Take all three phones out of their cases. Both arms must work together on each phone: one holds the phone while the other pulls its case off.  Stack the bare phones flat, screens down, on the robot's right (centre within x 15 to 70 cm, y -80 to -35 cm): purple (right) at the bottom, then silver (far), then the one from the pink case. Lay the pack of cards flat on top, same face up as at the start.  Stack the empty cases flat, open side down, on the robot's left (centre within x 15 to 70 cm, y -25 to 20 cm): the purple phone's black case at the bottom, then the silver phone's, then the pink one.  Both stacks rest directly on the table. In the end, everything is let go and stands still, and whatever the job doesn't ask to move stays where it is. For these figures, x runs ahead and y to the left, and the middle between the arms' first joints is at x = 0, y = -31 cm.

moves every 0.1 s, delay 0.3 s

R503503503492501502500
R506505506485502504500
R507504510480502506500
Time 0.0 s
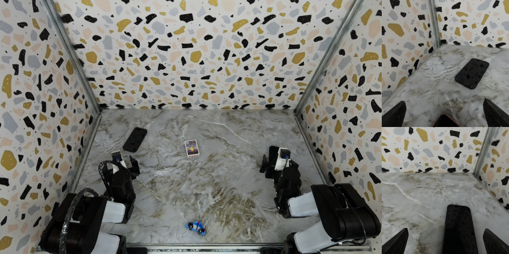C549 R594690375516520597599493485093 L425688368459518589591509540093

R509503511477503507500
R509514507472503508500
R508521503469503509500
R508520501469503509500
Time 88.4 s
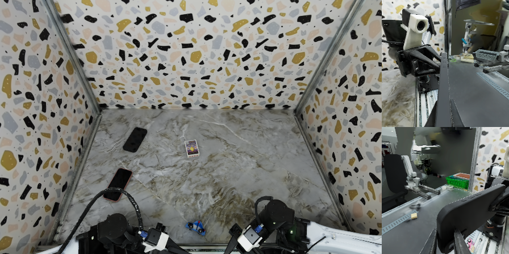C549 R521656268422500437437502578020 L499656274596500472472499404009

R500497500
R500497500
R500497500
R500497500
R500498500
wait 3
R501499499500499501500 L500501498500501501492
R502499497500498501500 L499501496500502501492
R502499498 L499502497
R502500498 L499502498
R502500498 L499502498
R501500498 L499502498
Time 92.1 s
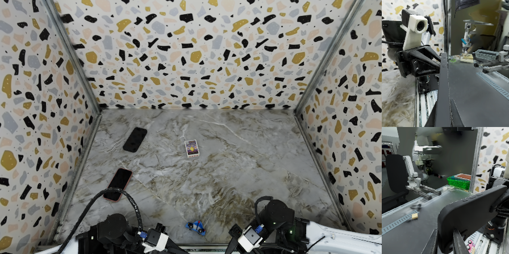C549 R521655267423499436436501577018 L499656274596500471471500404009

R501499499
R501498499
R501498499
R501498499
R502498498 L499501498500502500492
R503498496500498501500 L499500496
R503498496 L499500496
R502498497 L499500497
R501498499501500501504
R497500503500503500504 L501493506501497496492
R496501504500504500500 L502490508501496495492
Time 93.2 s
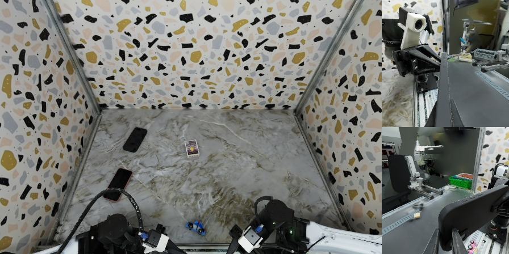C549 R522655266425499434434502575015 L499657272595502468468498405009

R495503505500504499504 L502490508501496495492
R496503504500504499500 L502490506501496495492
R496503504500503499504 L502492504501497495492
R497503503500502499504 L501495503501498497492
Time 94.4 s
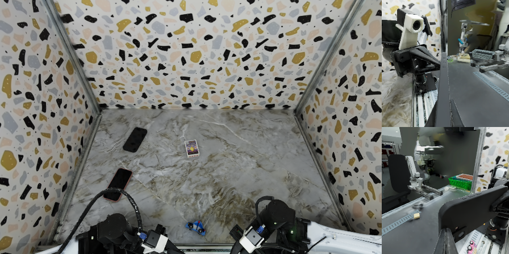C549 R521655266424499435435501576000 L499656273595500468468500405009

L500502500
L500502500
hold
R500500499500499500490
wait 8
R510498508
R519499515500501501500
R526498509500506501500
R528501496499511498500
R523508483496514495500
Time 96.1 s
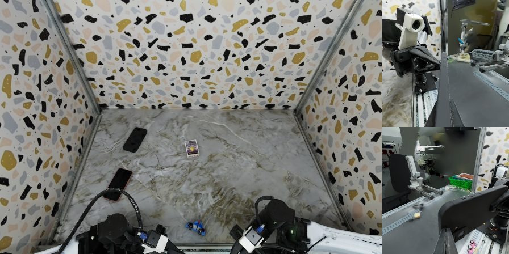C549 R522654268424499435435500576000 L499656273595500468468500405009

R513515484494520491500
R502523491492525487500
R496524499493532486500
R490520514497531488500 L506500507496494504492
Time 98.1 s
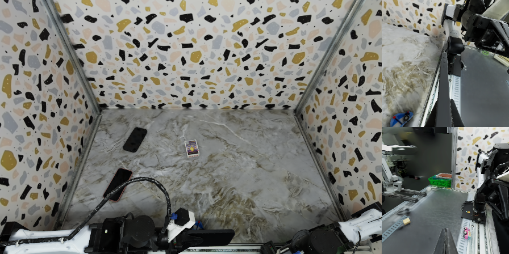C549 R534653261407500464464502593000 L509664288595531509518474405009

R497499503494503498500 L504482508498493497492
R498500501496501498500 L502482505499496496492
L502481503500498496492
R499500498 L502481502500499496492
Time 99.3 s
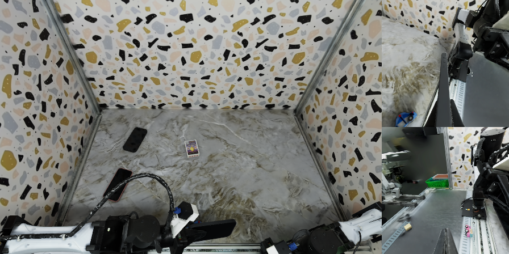C549 R532652263405500470470513595000 L511661291593532519528473408009

R495498510486507496540 L506503513499485505492
R494498514480510495540 L508503518500478507492
R493498518477513494540 L506503523501474508492
R493497520476514495539 L502502525504471508492
R494496521475515495521 L498503526506469508492
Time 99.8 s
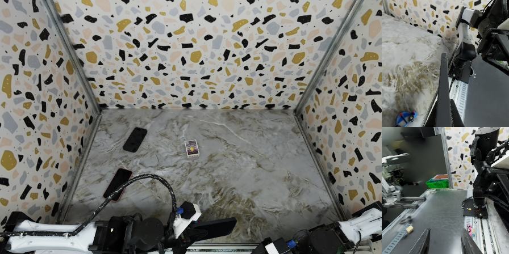C549 R532652264404500472472520594042 L513661293590535525535473410009

R494496522474515496505 L495498524509469505492
R495497522474515497500 L494496522512469504492
R496497522474515498500 L492493519515470503492
R497498522474515498500 L491489516517470502492
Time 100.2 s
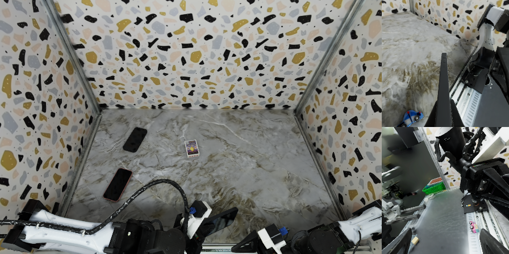C549 R530651269401501483485542589085 L518661296579541545557478420009

R498497522474515499500 L489486511520471500492
R498497522474515500500 L488483508523472499492
R498498522474515501500 L487481504525474498492
R499498521474515501500 L486478501527475498492
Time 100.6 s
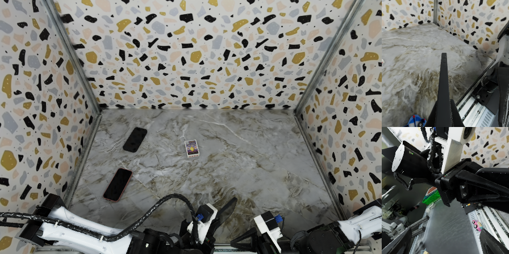C549 R529651275400501496498564577085 L521658298566535567574485434009

R500498521474515502500 L484482504522481500492
R501497521474516503500 L482489508518486502492
R502498522475516504500 L480495511514491505492
R502499522475516504500 L482499511512493507492
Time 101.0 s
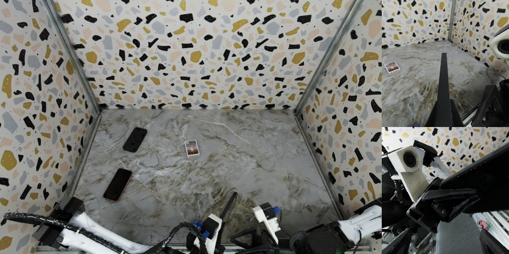C549 R528650280400502509506581558085 L523652295553519582585488448009

R503499522475516505500 L484502509510494508492
R504499522476516506500 L484504509510495509492
R504499521476516507500 L485505508509496509492
R505500521477516507500 L488505506507497508492
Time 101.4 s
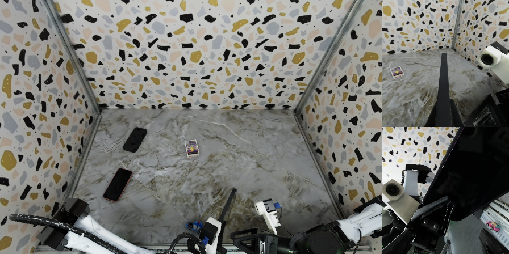C549 R528649286402502522509594534085 L522649295549512586587487452009

R506500521477516508500 L493502504504498506492
R506500521477516508500 L496500502502499504492
R498501519484512506500
R491503516491508503500
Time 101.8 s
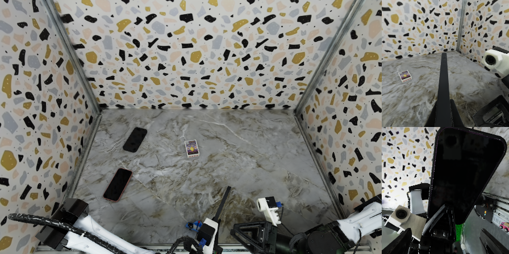C549 R529648291406502535505599509085 L519650297546509589589495455009

R487505514496504501500 L502498499
R490504507 L503497499
R491504502 L503497499
R491505500 L503499499
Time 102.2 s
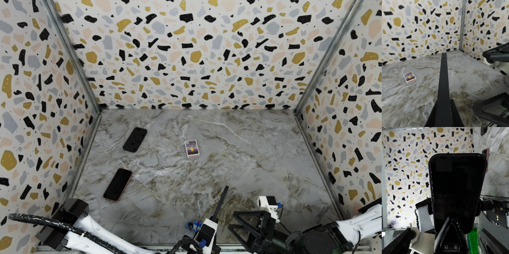C549 R529647297411502546498600492085 L518651297545509589589500455009

R490506502501499498500 L502501499
R490507503502499497500 L502502500
R491507503502499497500 L502502500
R492505504 L502502500
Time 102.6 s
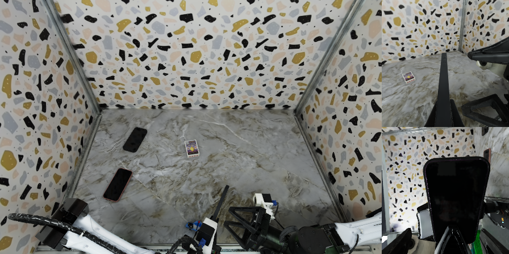C549 R526647299411501546496599490085 L518650297545509589589498455009

R494504502 L501502500
R496504501 L501502500
R498503500
R500503501
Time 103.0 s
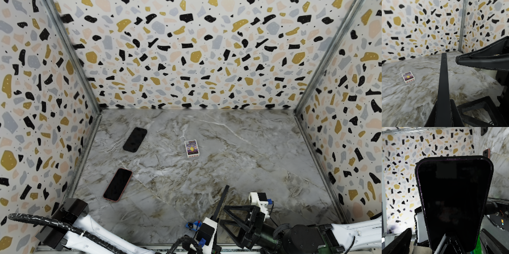C549 R523648300411502546497600490085 L518650297545509589589497455009

R500504501 L500502500
R501504501 L500502499
R501504501 L500502499
R501504501 L500502500
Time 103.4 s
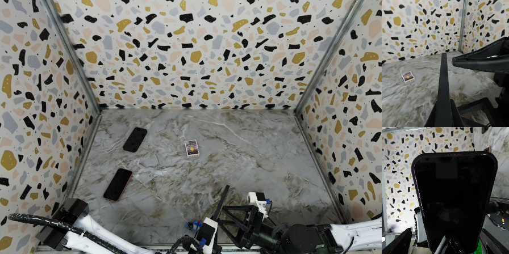C549 R522648299411502546497599490085 L518650297545508589589497455009

R501504501
R500504500
R500504500
R500504500
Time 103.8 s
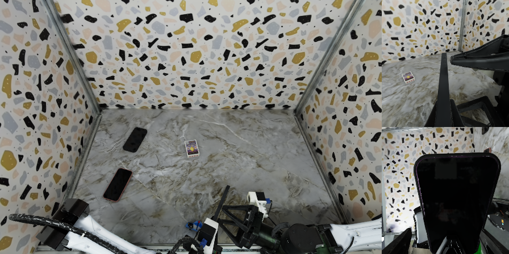C549 R522648300411502546498600491085 L519650297545509589589498455009

R500504500
R500504500
R500507500
R500510500
R500511500
R499509500
R498506500
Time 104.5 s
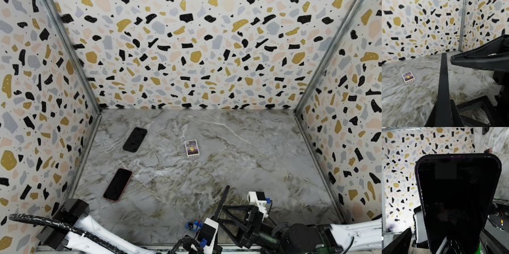C549 R522648300411502546498600492085 L519650297545509589589498455009

R497503501
R495502502
R495500501
R496500500
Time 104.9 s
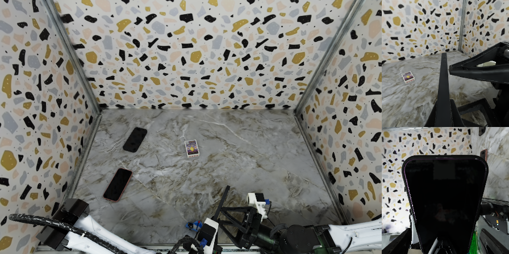C549 R522651300411504546500600492085 L519650297545509589589498455009

R497500499
R498499499
hold
hold
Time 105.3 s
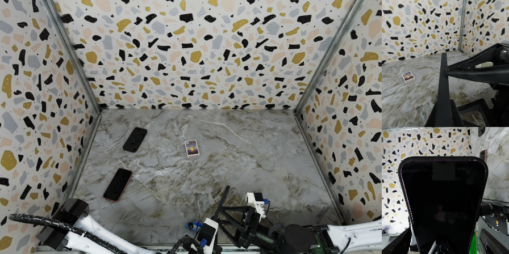C549 R521651300411504546500600492085 L519650297545509589589498455009

hold
hold
hold
hold
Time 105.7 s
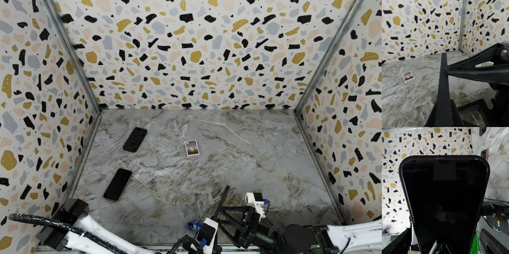C549 R521651300411503546499600492085 L518650297545509589589498455009

hold
R500501500499500500460
R500501500499500500460
R500501500500500500473
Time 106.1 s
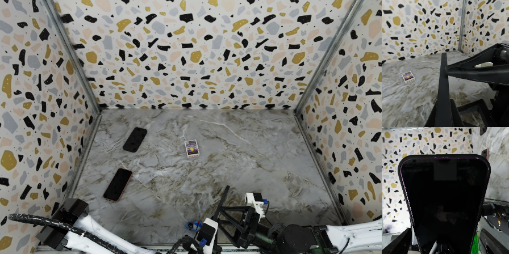C549 R521651300411502546499600492085 L518650297545509589589498455009

R500501500500500500473
R500501500500500500473
hold
hold
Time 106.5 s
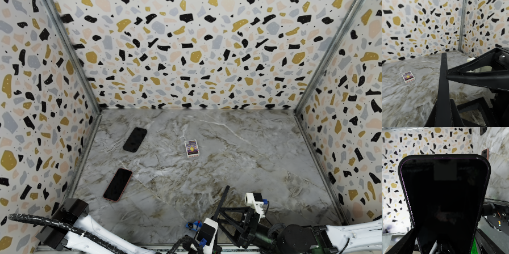C549 R521651300411502546499600492073 L518650297545509589589498455009

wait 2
R498499502501499500490
R495498504502498500490
R493497505503497500490
R491497506504496500490 L501500498
R493498503504496500490 L502501497
R492498502504496500490 L504502496
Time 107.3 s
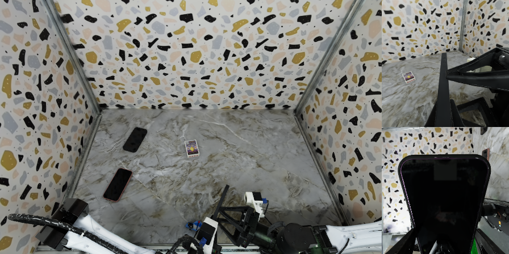C549 R520651301411502545498600492073 L518650298544509589590498456009

R492498503504496500490 L505503494498502499492
R493499503503497500490 L506504494497503498492
R492499504503497500490 L507505493496504498492
R492499504503497500490 L509506492495504498492
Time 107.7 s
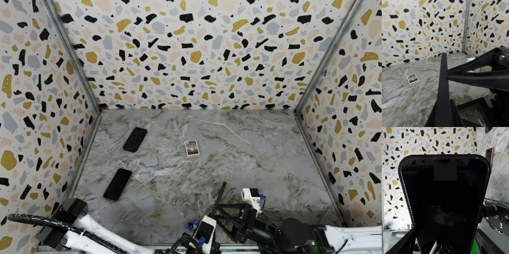C549 R519650302409500543498600496073 L517649299541506591591500458009

R492498504503497500490 L510505492494505498492
R494499503 L511506491494506498492
R495500502 L513506490493506498492
R496501501 L513507489492506497492
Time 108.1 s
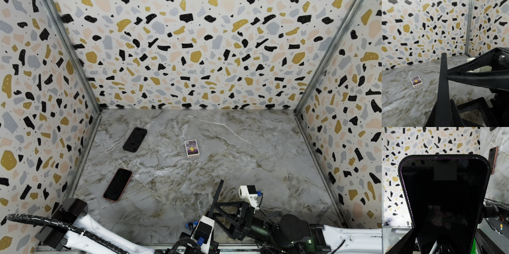C549 R517649303408498540497600499073 L515648300539503592592502461009

R497501501 L514507489492507497492
R497501501 L514507489492507498492
R497501501 L514506489492507498492
R497501501 L514507489492507497492
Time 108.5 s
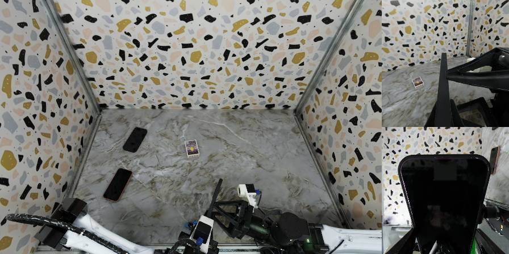C549 R517649304408497539497600500073 L514648301538502592592503462009

R497501501 L514507489492507497492
R497501501 L514507489492507497492
R497502501 L514507489492507497492
R497502501 L514508489492507497492
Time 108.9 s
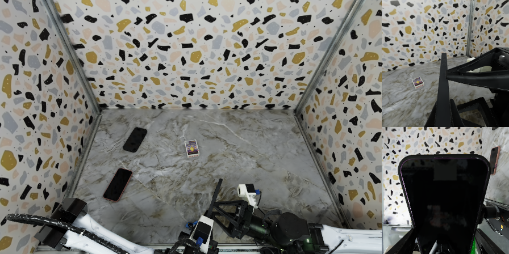C549 R517648304408497539497600500073 L514648301538502592592503462009

R497502501 L514508489492507497492
R497502501 L514508489492507497492
R495502503 L514508489492507497492
R493501504501499500490 L514508489492507497492
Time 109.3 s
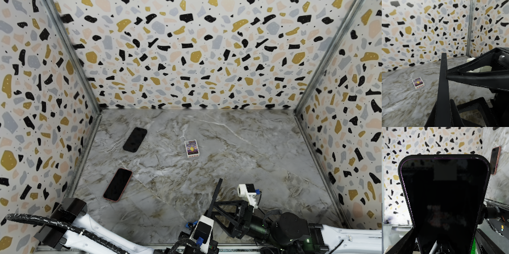C549 R517648304408497539497600500073 L514648301538502592592503462009

R491501506501498501490 L514508489491507497492
R490501507 L515509488491507497492
R490501507501498501490 L517510487490508496492
R490501507 L519510486489509496492
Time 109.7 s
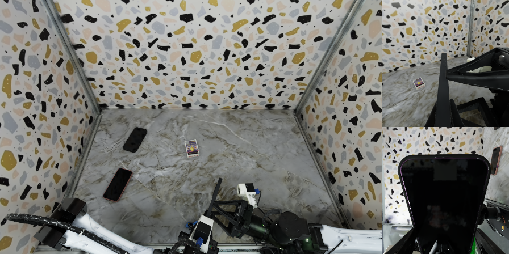C549 R516648304408496538496600502073 L514647301538501593593504462009

R492502506 L520510485488509495492
R493503505 L522512484488510495492
R494504504 L523512483487510494492
R495504504 L523512483487510494492
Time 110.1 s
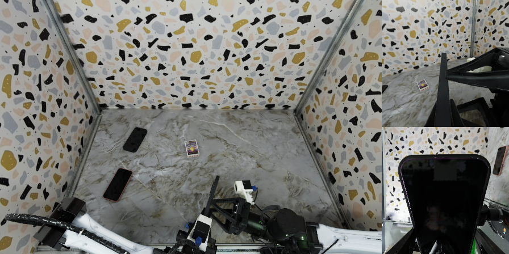C549 R514647305407493536494600504073 L512647302535499594593507465009

R495505504 L523513483487510494492
R495504504 L523513483487510494492
R495504504 L523513482487510494492
R495504504 L524513482487510494492
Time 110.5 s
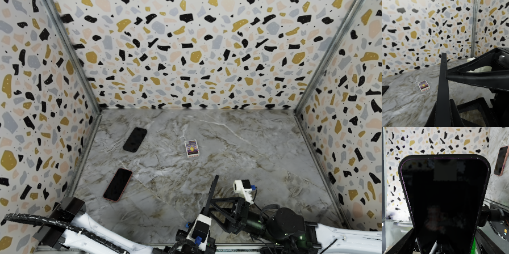C549 R514647306407493536494600505073 L512646302535499594593507465009

R495504503 L524513483487510494492
R495504503 L524512482487510494492
R496504504 L524512482487510494492
R496504504 L524512482487510494492
R495504503 L524512482487510494492
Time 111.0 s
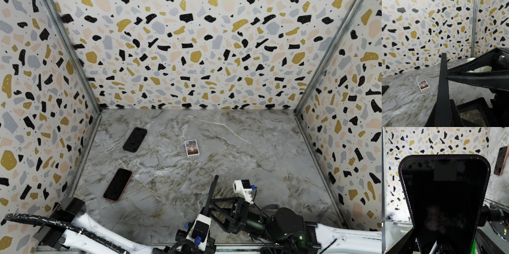C549 R514647306407493536494600505073 L512647302535499594593507465009

R494503505498500501490 L524512482487510494492
R492501506499499501490 L524512482487510494492
R490500507499499502490 L524512482487510494492
R489499508499499502490 L525512481486511493492
R489498508499499503490 L526512480486511493492
R489498508499499503490 L528512479486511492492
R490499506 L529514477486512491492
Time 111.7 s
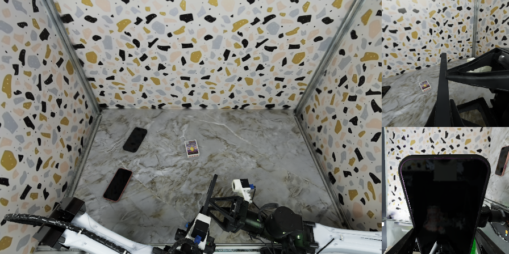C549 R513647307407491535492600505073 L511647303534499594594509466009

R492499505 L530514476485512490492
R493500504 L531514475485512489492
R493501504 L531514475484512488492
R494501504 L531513475484512488492
